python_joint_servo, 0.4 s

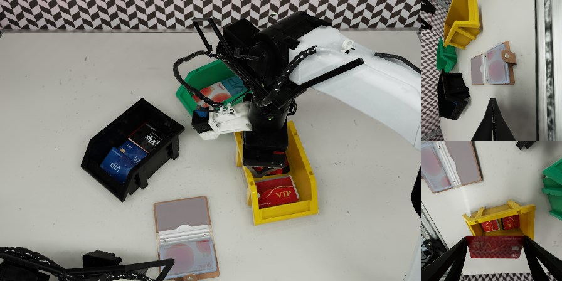R joints 38 104 92 -74 -2 -49, 274 -83 133, 2 5 -100, 100 -5 2, 85. L joints -96 42 15 -29 -39 16, 90 113 62, 58 -48 -66, -76 -4 -65, 0. Camera -122 -3 715, 58 0 -81, 0 -100 0
right.servo_j([0.656, 1.820, 1.611, -1.292, -0.031, -0.853])
right.gripper.move(0.085)
left.servo_j([-1.673, 0.732, 0.257, -0.506, -0.679, 0.285])
left.gripper.move(0.000)

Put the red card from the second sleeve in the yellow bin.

right.servo_j([0.613, 1.786, 1.549, -1.292, -0.051, -1.088])
right.gripper.move(0.079)
left.servo_j([-1.677, 0.731, 0.258, -0.506, -0.686, 0.284])
